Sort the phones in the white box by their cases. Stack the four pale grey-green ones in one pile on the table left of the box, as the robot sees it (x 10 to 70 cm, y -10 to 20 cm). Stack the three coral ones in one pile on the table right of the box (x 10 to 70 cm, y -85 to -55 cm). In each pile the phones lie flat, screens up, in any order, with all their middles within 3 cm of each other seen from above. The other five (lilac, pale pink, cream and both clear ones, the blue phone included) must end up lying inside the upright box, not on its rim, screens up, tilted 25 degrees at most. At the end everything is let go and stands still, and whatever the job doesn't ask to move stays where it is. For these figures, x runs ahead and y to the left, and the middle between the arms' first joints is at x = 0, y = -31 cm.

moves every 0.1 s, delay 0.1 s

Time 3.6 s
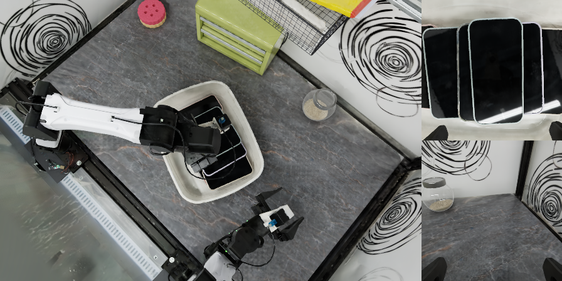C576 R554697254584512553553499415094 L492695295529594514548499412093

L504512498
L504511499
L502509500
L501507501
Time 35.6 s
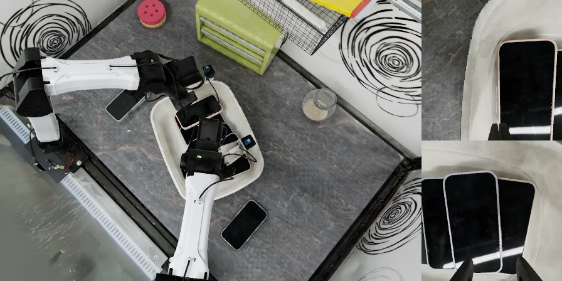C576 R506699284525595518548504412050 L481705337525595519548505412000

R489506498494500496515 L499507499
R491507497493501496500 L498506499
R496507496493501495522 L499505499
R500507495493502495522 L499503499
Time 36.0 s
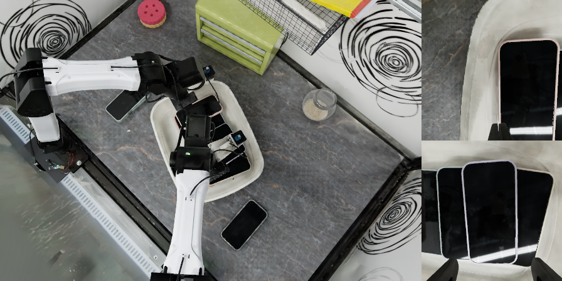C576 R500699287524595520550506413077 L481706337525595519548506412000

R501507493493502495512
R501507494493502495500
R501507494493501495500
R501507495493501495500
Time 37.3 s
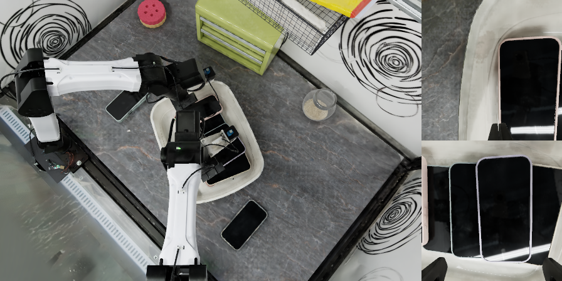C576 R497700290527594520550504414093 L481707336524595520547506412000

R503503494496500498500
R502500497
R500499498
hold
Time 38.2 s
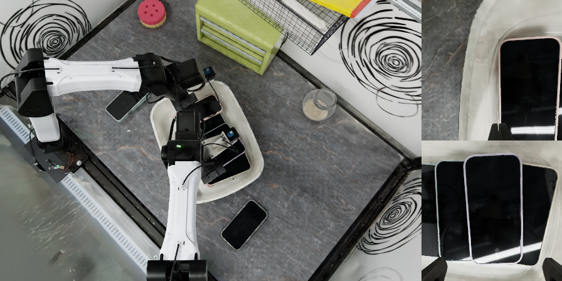C576 R498701288529594515550499413093 L481707337524595520547507412000

R530520519499495499500 L512521515510501505500
R524523519500495500500 L512518513509500503500
R516522516501495501500 L513511511508500500500
R508520512502496501500 L512506509505500497500
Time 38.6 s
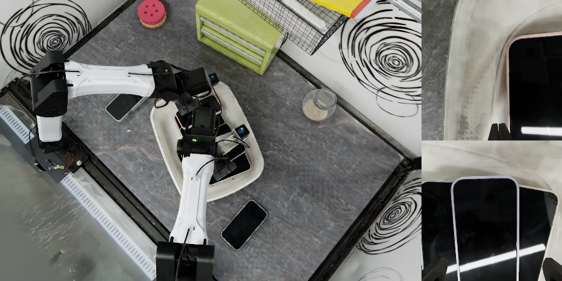C576 R506707291531594513551495414093 L482716339516595526545517412000

R503521508502497501500 L510506507504500497500
R501521503 L507509505502500498500
R501522501 L503512504
R501518501 L501512503
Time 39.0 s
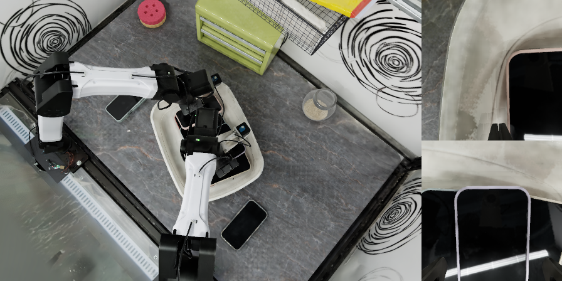C576 R507710293531594516553497415093 L484718340519594529545518413000

R500515501 L501509503
R500512500 L501505503
R500510499 L501503503
R500510498 L500503502
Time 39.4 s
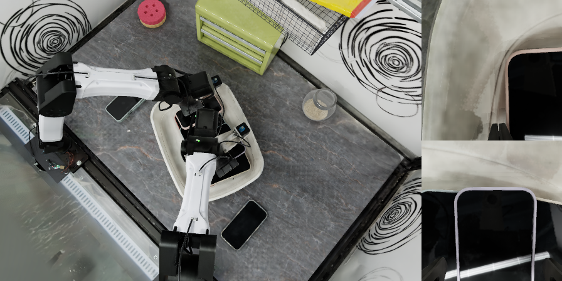C576 R508712294531594517553497415093 L484720340519594529545518412000

R500511498498499502500 L500503502
R500511497498499502500 L500503502
R500509498498499502500 L500503502
R500506498 L500502502
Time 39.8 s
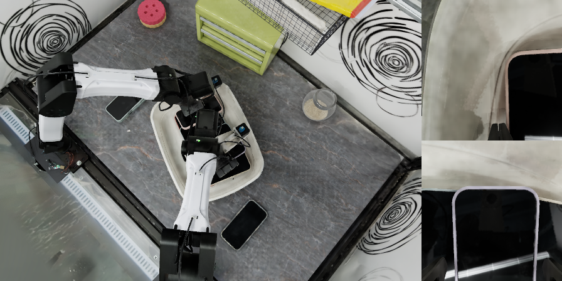C576 R508713294531594516554497416093 L485720340519594529545518412000

hold
R500500500501500501468
R500500500500500501468
R500499500500500500483
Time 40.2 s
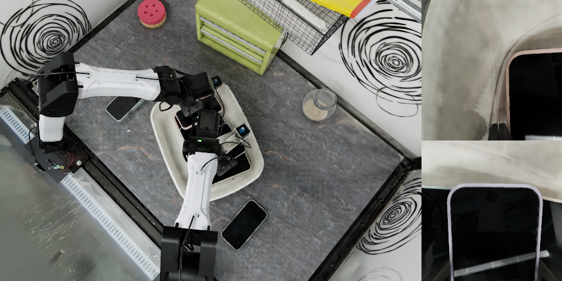C576 R508715293529594516554497416077 L484721341518594530545519413000

R500499500500500500487
R500499500500500500487
R500499500500500500487
R500486500
R500474500
R501460500 L503499495497499498500
R502448500 L506498490494499496500
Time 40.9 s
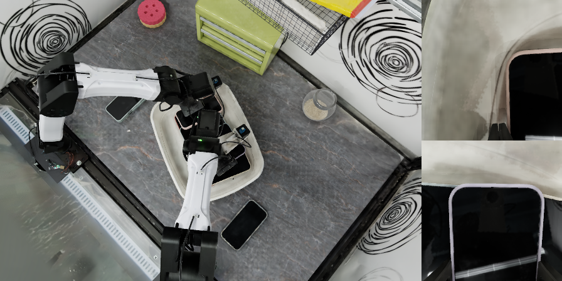C576 R507714292528595513554496416075 L484721341518594530545519413000

R503444493504500499490 L508498486491500494500
R504442484504500499490 L510497483488500493500
R505449472504499499490 L508497486490500494500
R506455466503499499490 L508496486491500494500
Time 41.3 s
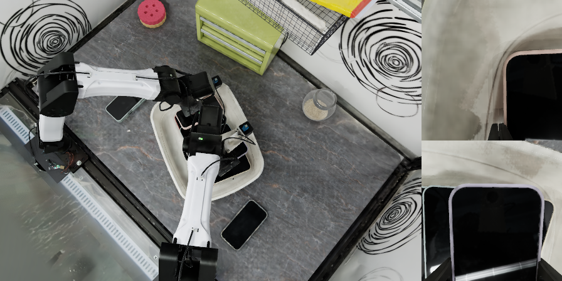C576 R508702290528595513554496416075 L485721340520594527546515413000

R506465461503497498490 L507496486493501495500
R506476456502495499490 L507496486493501495500
R506484455501494499490 L507496486493501495500
R506486457502493499490 L507496486493501495500
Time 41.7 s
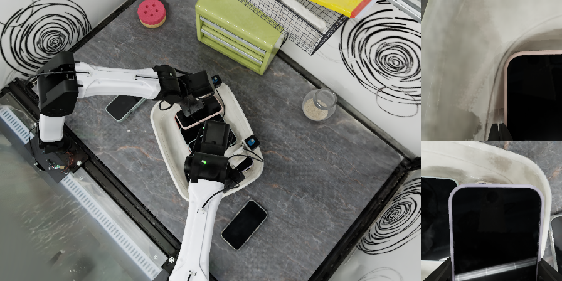C576 R510694279528595515555497417075 L485721340520594526547514413000

R506488460503493499490 L507496487493501496500
R506489461504492499490 L507496487494502496500
R506490462504492499490 L506496489495502497500
R506490462504491498490 L503496493498502498500
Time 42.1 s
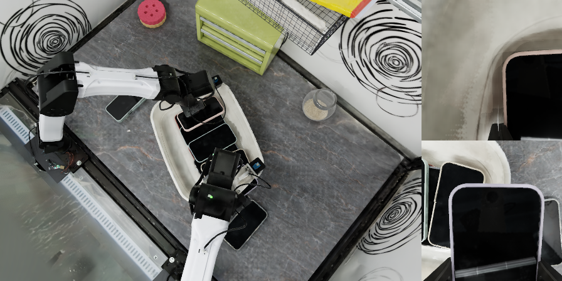C576 R513693262526595516559497420075 L486721338522595522548509412000

R505491462503491498490 L501497497
R505492462503491499490 L498497501
R505494462503491499490 L495490508
R504496462503490499490 L492482513
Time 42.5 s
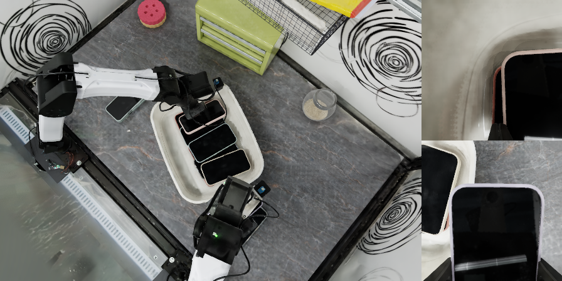C576 R515692248525595519563499422075 L488721335525595518546505411000

R503503464502489499490 L492469512
R502510467502489499490 L492458512502499501500
R501521476502489499490 L491458501502499500533
R500526484502489499490 L488464492502499500533
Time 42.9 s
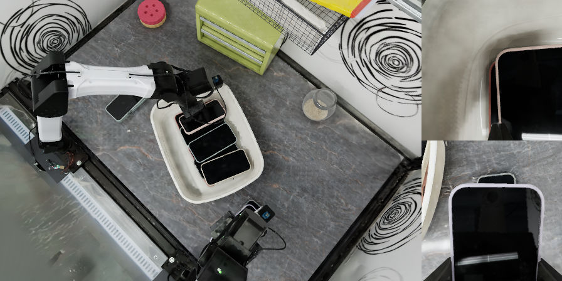C576 R517694236524595520565499424075 L487716334526595515545502411000

R501517497504490498490 L485479494502498502522
R504514506506492496490 L484491490502497503536
R506511512507494495490 L482501491502497504535
R506513511507496495490 L481505492502496505519
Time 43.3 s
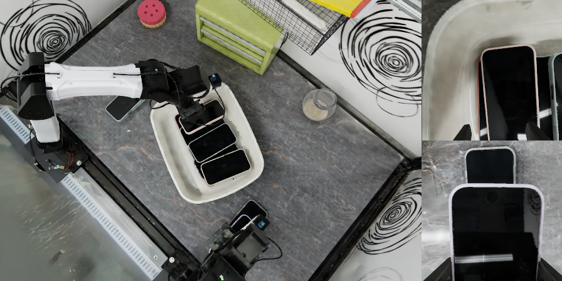C576 R516704229519596518571499429075 L487705328531594513544498410058

R507510510506498495490 L485502496503496503500
R508506511506499495490 L489499500503496502527
R508503511507499495490 L489498503503496502527
R508502511506499495490 L491499504504496501514
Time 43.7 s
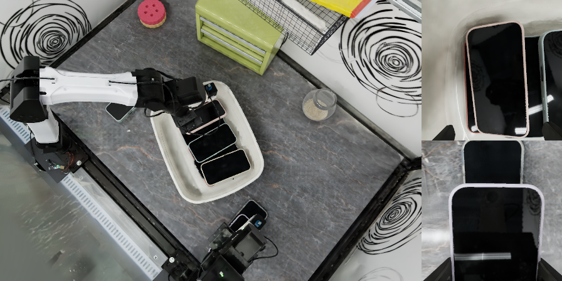C576 R516710229519596519572499431075 L483706322530595511543497410087

R507502510506499496490 L491500504504496501500
R506501510506499496490 L492500504504496501500
R506502509505499496490 L495499506504496501500
R506501509505499496490 L496498508504496501500
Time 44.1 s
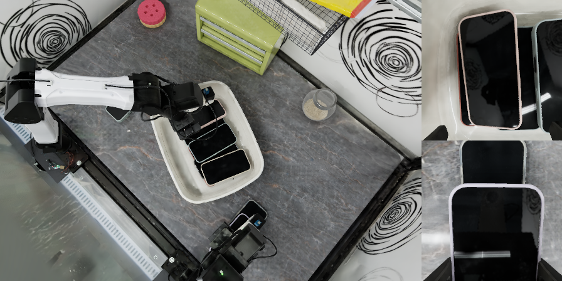C576 R516713229520596520572499431075 L482706319529595511544496410093

R506498509505499496490 L496499510505496501500
R506496509505499496490 L495499512505496501500
R506494509505499496490 L495499513505497501500
R505494508504499497490 L496499514505497501500
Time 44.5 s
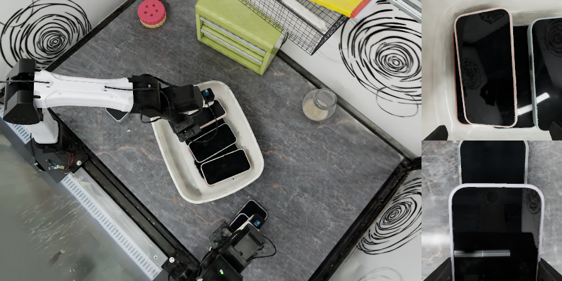C576 R516715229520596520572499431075 L482706318530595510544496410093

R505494508504499497490 L497499514505497501500
R505494508504500497490 L497499514505497501500
R504494507504500497490 L497499513505497501500
R503495506503500498490 L497499510504498501500
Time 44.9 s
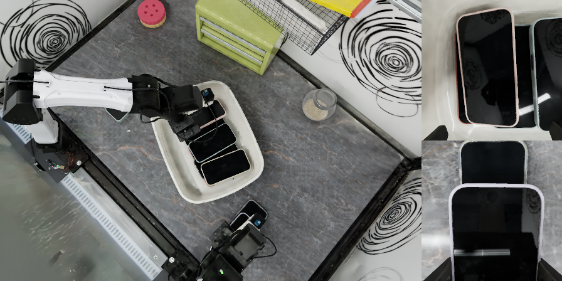C576 R517714230521595522572499431075 L481706318529595512544497410093

R502496504 L498499507503498501500
R501498503 L498500505
R501498502 L498500504
R501498501 L499500502
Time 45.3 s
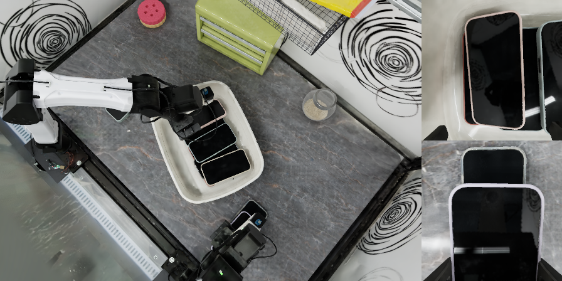C576 R517714231523595523572500431075 L481706320529594515546500411093

R500498501
R500498501
R501498501
R501498501
R501498501
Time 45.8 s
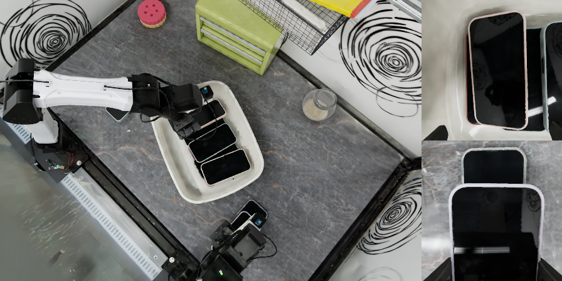C576 R517714231523595523572500431075 L481706321528595516546501411093

hold
hold
hold
hold
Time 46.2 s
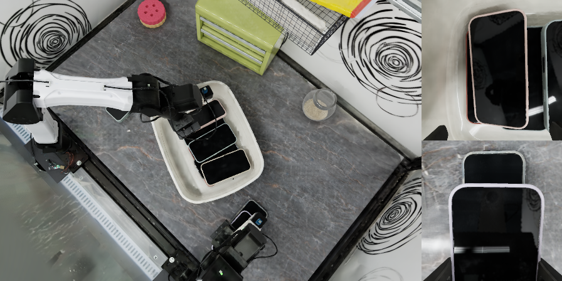C576 R518713231523594524572500431075 L481706321528595516546501411093

hold
R505500506 L509504505494500496500
R511500512 L517509510488499493500
R518500520 L526515515482499490500
R522501525502499499490 L533521516479499488500
R519505522502499498490 L532528507483501490500
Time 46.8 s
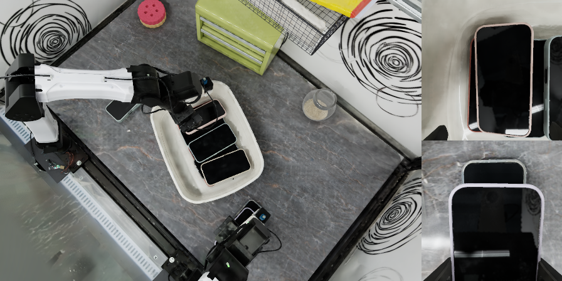C576 R520714234521595522572500431075 L483707325533594507550489414094

R516507518503499497490 L529529499487503492500
R510511511503499497490 L523524493493504494500
R506514506502500497490 L518521492496504495500
R502515503 L513520491497503496500
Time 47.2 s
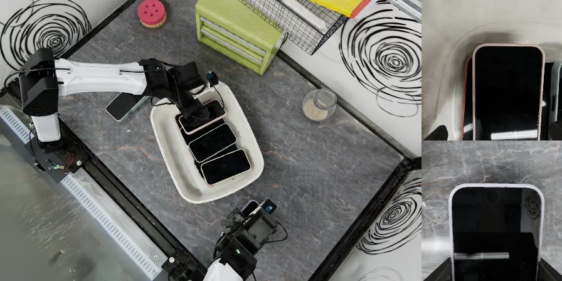C576 R525716239522595523573500431075 L489713328539592497551476417094

R498519499 L509521492498503498500
R498517497 L505523492498502500500
R498514496 L502523492498502501500
R499510496 L501521492498502502500
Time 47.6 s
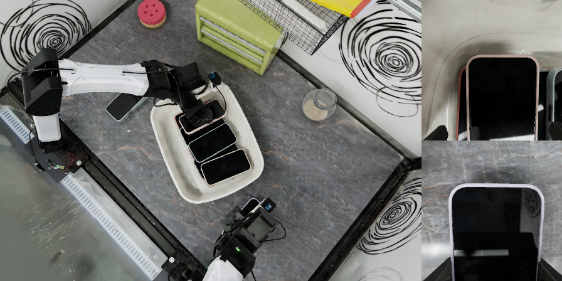C576 R526719241523594525573500431075 L492714328542591496549474417094

R498508495 L500519493498502502500
R497508494 L501518493498502502500
R497509494 L501518493498502501500
R497509494 L501518493498502501500
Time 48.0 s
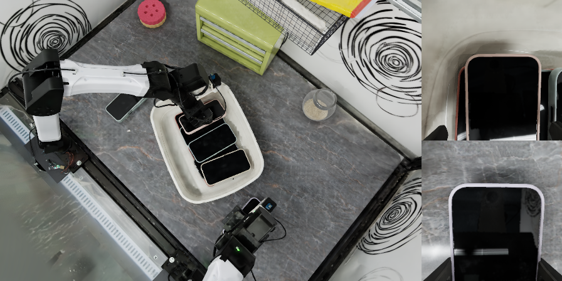C576 R526719241524594526573500431075 L492715328542591496549474417094

R497507495 L500516494498502502500
R499504497 L498511497
L498506500
R500501499500500500519 L498503500500500501469
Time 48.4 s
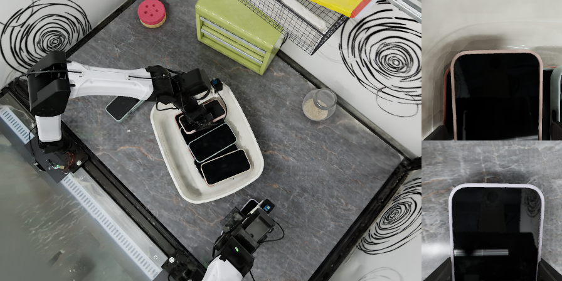C576 R525721240523594525573500431075 L492719326541591494547473416093

R500501499500500500519 L498503500500500501469
R500501498500500500515 L498502500500500501483
R498502497 L499501500500500500488
R497502496 L499501499500500500488
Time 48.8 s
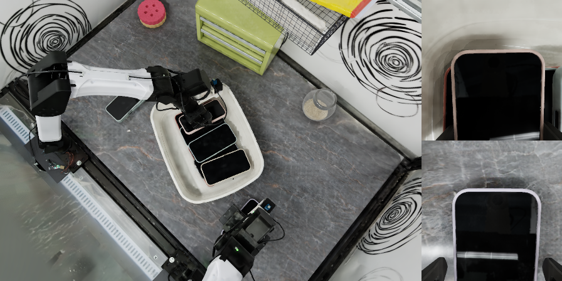C576 R526720241524594526573500431093 L492719326541591494548473416075

R498501497 L499501500500500500488
R498489497 L499489500
R498476498 L499477500
R499463499 L499463500
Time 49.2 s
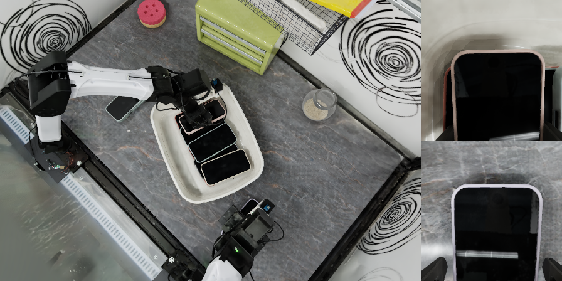C576 R525720240523594525573500431093 L492719326541591494548473416075

R502454502500501500500 L499449500
R499454501499505501500 L502437501
R495457498497509503500 L506427502501500495490
R490462503497512503500 L503425509502499494490
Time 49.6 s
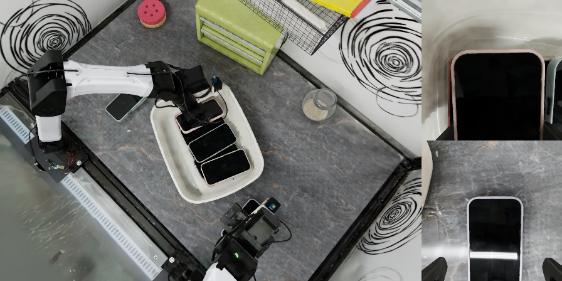C576 R526707241525593527571501430093 L490714325535593492549475417075

R485465509497513503500 L498424514503498494490
R481475517497514502500 L490433525505496496490
R480485522497516502500 L485441535506495497490
R480493525497518502500 L481453542508494497490
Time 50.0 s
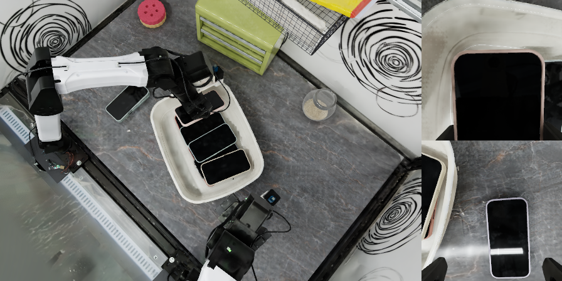C576 R521696247525594524566501425093 L490703329534594493551475418075

R482495528498520500500 L479460544509494498490
R484495530499520499500 L479463544510494497490
R485494532500520498500 L481463544510495497490
R485494532501520498500 L483461544511495496490
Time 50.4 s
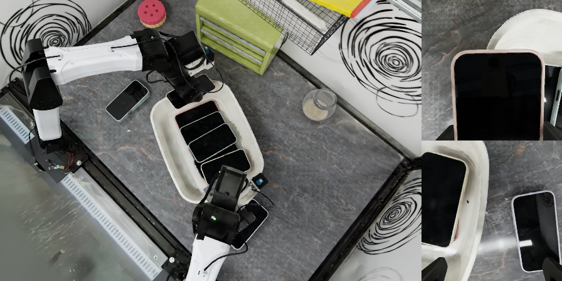C576 R513696257525595518557500418093 L483701341529596499559481421075

R485494532501520498500 L483461545512495496490
R484495532501519497500 L484461545512495496490
R484497532500519497500 L485461546512494496490
R484503530500515497500 L485465546512494496490
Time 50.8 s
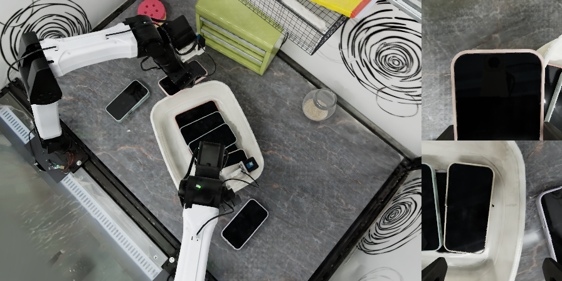C576 R507696268527595515546501411093 L477701351525597504564486424075

R485508529500512497500 L484470546512494497490
R491516518499508497500 L485481543512495498490
R497521512500506497500 L486489542512495499490
R502514506501504497500 L491501535512495499490
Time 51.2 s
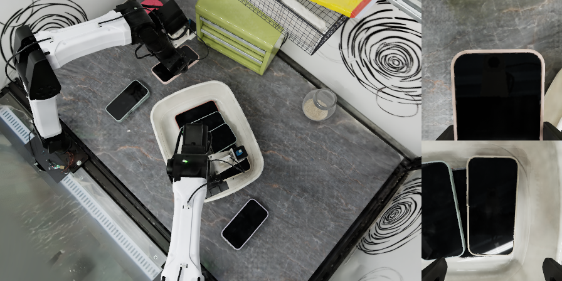C576 R501700278529595512537500407093 L470700365523597512570493429075

R503509502500503497500 L494512529511495499490
R503504501499502497500 L498508521509497499490
R503503500499501497500 L503507517508498497490
R502503499498501497500 L506503517508499495490
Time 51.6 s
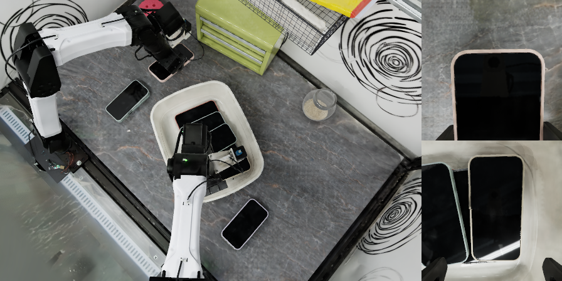C576 R501702279529595513535502406093 L467708369518597516572498431075

R502503499498501497500 L506504516508499495490
R502503498498501498500 L506501515507499496490
R501502499 L507498516507499496490
L507496515507499496490
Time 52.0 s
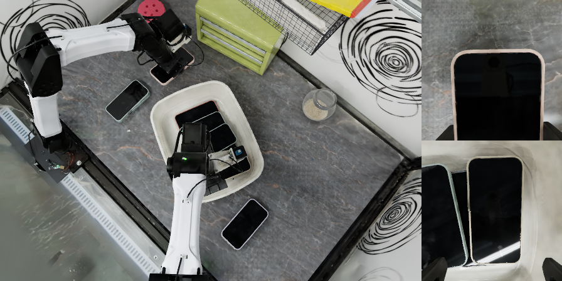C576 R501703279531594512534501406093 L467714370519597517572498431075

L505495514507499496490
L504495513506499496490
L504494513506499496490
L505494513506499497490
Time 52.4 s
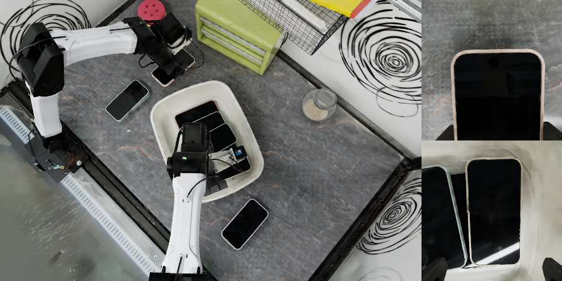C576 R502703279531594511534500406093 L467718370519596518573498431075

L505493513506499497490
L505490513506500497490
L504488512506500497490
L504486512506499497490
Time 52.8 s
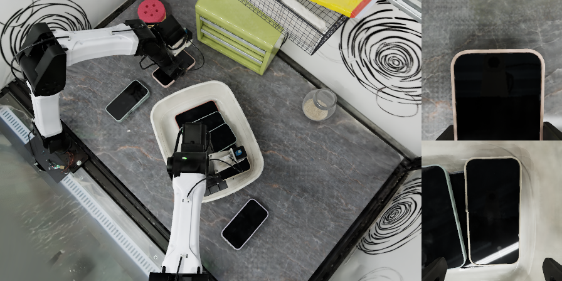C576 R501703279531594511534500406093 L467720371520596519572498431075

L504486512506499497490
L504486512505499497490
L504486511505499497490
L504487509504500497490
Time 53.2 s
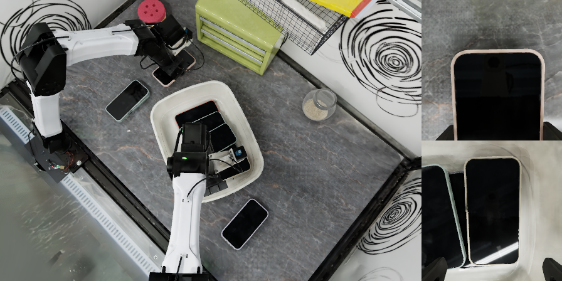C576 R501703279531594511534499406093 L467720372520596520573499431075

L504487507503500497490
L505488504502500497490
L505488503502500497490
L504489502
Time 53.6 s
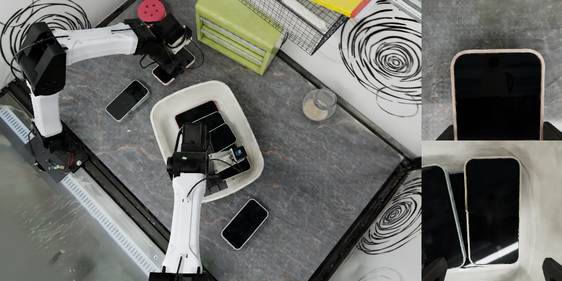C576 R501703279531594511534499406093 L467719373520596522573500432075

L503491501
L502492501
L502495500
L501498500
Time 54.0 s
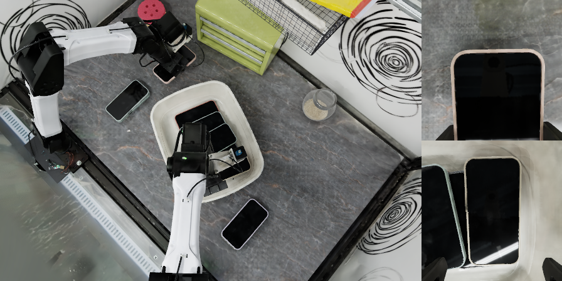C576 R501703279531594511534499406093 L468717373522595523573500432075

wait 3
R508505502 L503503502
R517510504500499500500 L507505506
R526517507 L508509507500499501490
R532522509500497500500 L506516506
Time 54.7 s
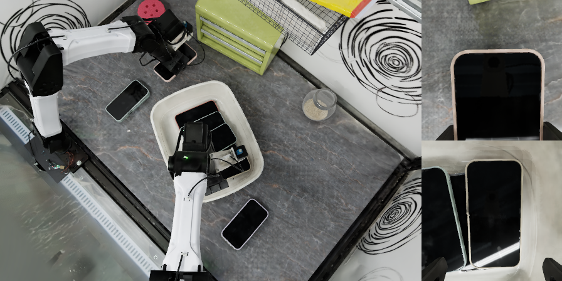C576 R503704280532594511534500406093 L469714375524594525573499432075

R526526506500497500500 L501528501497499504490
R517528504500496500500 L497536499496499505490
R508525503500496501500 L497536498496499504490
R504522502501497501500 L497534498497499504490
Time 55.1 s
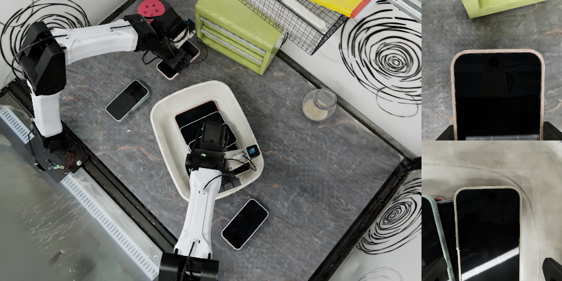C576 R511711281532594510534498406093 L471715376525593526573499432075

R502519502 L496534497497499504490
R502518500 L494536496496499505490
R502514499 L492536495496499505490
R502512498 L492534494496499505490
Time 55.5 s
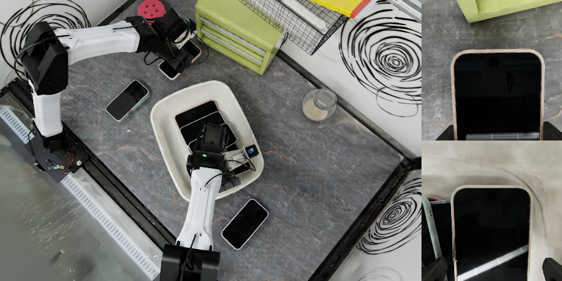C576 R511715282532594511535499407093 L472717377526593527573499432075

R502509498 L492531495496499505490
R502508497 L493529495496499505490
R502507496 L493528495496499505490
R501507495 L492528495496499505490
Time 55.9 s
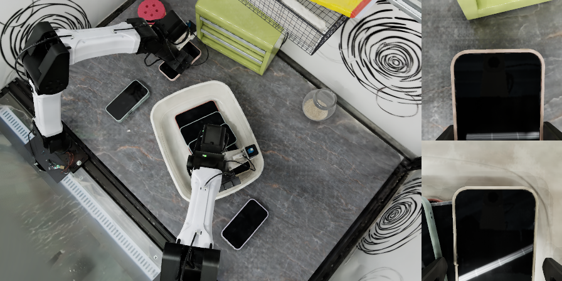C576 R511716283532594512536500407093 L472718377526593527573499432075

R501507495 L492525495496499505490
R501507495 L493517496497499504490
R501506495 L497505499
R501504497
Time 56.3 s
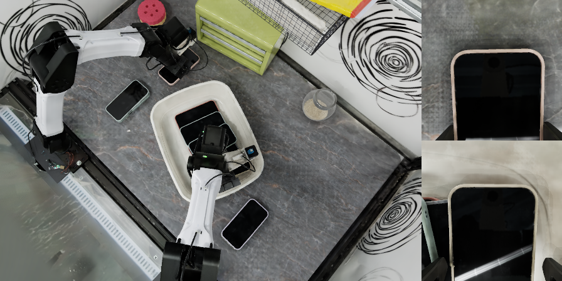C576 R511717282532594512536500407093 L471725376522595524573500432075

R501501499500500500468 L499499500500499500520
R500500501500500500468 L499499500500499500520
R501500500500500500483 L499499500500500500515
R501500500499500500487
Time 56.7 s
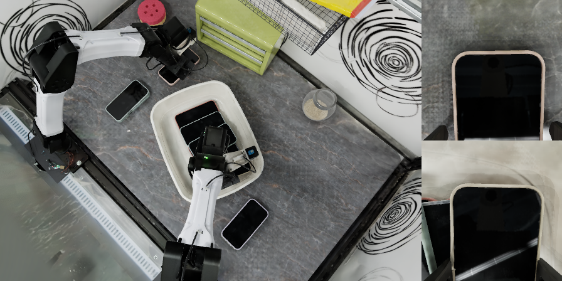C576 R512718282531594512536500407075 L471725376522594524574500433093

R501500500499500500487
R501499500499500500487 L499500499
R501487500 L499487499
R501475500 L499474499
R500462500 L499459498
R500452502 L502445499
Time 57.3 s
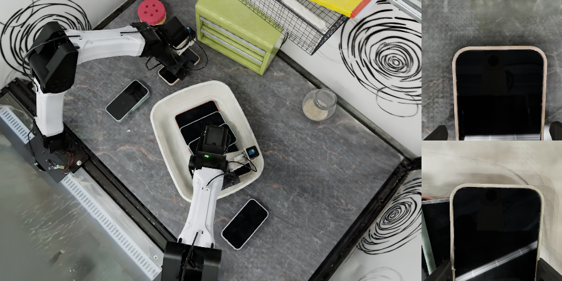C576 R512717281530595510536498407075 L470725375521595523574500433093

R500446502503500499490 L503438495
R500442498504500499490 L502439489501503499500
R501443489504498499490 L502448477500504501500
R502445480503495499490 L502455469499505502500
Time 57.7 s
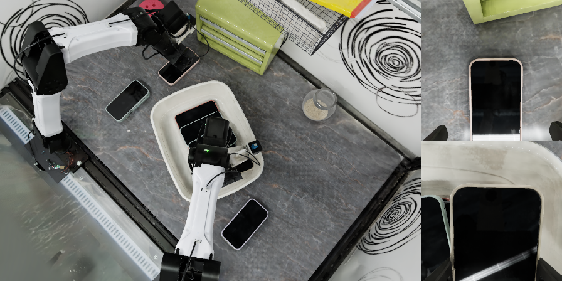C576 R512705282530595509536497407075 L471708376523594525574500433093

R503456469503492499490 L505465458498507502500
R503466463503490499490 L507470453499507501500
R503477459503489499490 L508476452499506500500
R502487456501488499490 L509481452500505500500
